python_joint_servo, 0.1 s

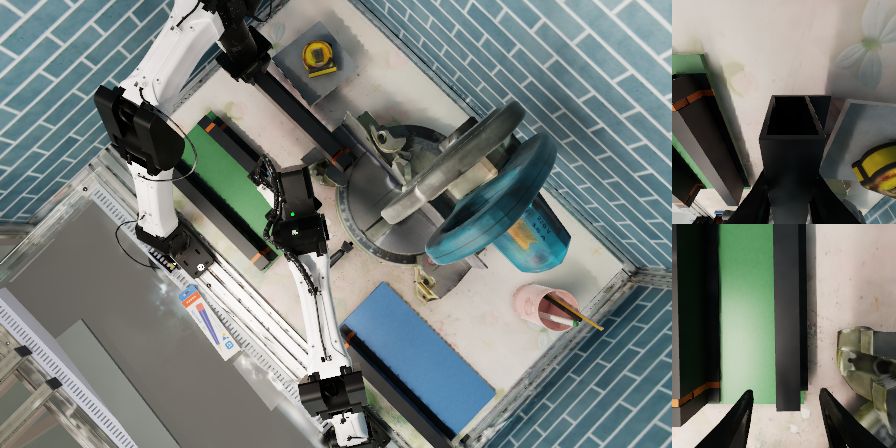R joints 57 132 120 -57 -13 -32, 261 161 112, -1 41 -91, 100 2 0, 58. L joints 17 130 125 -87 6 -73, 415 409 134, -1 -10 -99, 100 0 -1, 30. Camera 280 24 909, 3 4 -100, 70 -71 0
right.servo_j([0.990, 2.311, 2.098, -0.998, -0.228, -0.563])
right.gripper.move(0.058)
left.servo_j([0.300, 2.268, 2.183, -1.522, 0.098, -1.282])
left.gripper.move(0.030)

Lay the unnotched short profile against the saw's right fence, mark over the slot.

right.servo_j([0.988, 2.309, 2.085, -0.990, -0.223, -0.558])
left.gripper.move(0.000)
